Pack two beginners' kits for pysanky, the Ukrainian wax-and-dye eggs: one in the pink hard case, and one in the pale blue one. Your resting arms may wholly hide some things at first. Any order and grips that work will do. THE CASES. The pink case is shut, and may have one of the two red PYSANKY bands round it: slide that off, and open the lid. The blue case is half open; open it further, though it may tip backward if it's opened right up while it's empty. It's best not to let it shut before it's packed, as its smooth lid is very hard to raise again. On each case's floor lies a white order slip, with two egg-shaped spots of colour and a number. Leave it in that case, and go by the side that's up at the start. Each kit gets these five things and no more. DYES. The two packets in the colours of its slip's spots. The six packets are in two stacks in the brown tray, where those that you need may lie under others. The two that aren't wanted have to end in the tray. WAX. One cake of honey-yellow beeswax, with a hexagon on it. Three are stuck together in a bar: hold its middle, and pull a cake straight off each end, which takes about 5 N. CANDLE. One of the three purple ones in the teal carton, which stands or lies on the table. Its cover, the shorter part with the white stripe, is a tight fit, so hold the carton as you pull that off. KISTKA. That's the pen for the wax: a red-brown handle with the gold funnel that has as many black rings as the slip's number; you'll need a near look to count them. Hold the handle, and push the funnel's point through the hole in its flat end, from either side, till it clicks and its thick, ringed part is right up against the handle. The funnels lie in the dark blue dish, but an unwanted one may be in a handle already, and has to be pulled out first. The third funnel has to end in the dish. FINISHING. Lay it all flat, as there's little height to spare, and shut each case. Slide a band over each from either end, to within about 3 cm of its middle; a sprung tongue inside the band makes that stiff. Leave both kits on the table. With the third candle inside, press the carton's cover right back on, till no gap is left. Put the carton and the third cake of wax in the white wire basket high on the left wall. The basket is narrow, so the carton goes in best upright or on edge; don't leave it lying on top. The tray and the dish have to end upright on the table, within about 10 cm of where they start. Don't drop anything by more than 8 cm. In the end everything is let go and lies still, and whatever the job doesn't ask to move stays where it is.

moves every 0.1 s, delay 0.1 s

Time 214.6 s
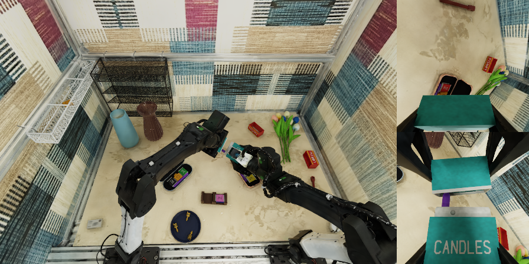C551 R539680365453543577554445563070 L520675374530582549545443568069

hold
L502500497
L503500495500501500500
L504500493500502500500
L505501491
L508504490499503501500
L510507490499503501500
L511508489499503501500
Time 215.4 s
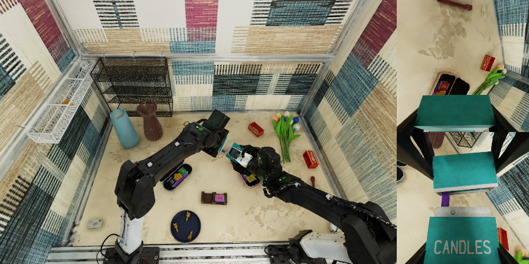C551 R539680365453543577554445564070 L521673374531581550545441567069

L512509489498504501500
L513509488498504501500
L514510488497505500500
L514510488497505500500
L514510488497505500500
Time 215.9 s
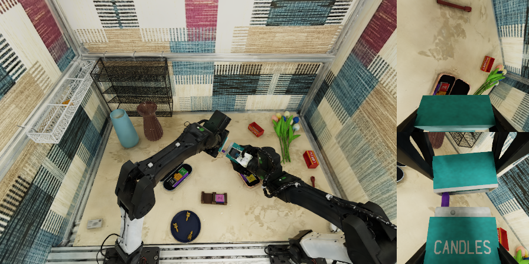C551 R539680365453543577554445564070 L521673373529581551545441567069

L515510489497505500500
L515511490497505500500
L517511492497505500500
L518512494497505499500
L521513494496507499500
L525514493495509498500
L525516493492513496500
L523517491490517495500
L521518492488517493500
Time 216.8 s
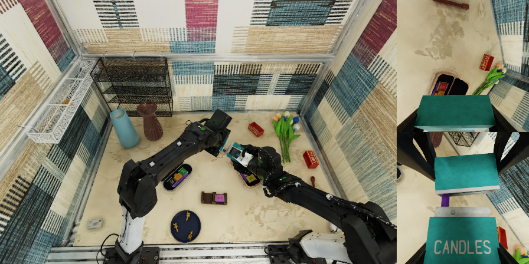C551 R540680366454543578555445563070 L522673375532581550547441566069

R498500499 L520518493488517493500
R498500499 L522518490490514494500
R498500499 L524518487492511496500
R497500498 L525517483493509497500
R497500499 L527517481494508498500
